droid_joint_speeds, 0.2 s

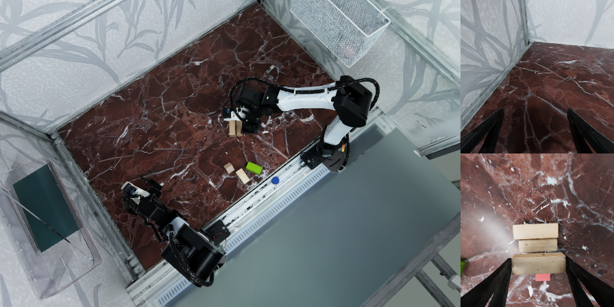R joints 34 93 57 -34 -6 -18, 279 -96 55, 22 27 -94, 80 -60 1, 74. L joints 17 77 7 47 0 0, 312 395 70, 88 26 -39, 28 -96 0, 92. Camera -10 188 1064, 21 -16 -96, -60 -80 0

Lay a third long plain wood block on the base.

[0.00, 0.01, -0.08, 0.12, 0.02, 0.01, 0.32, 0.00, 0.00, 0.00, 0.00, 0.00, 0.00, 0.00]
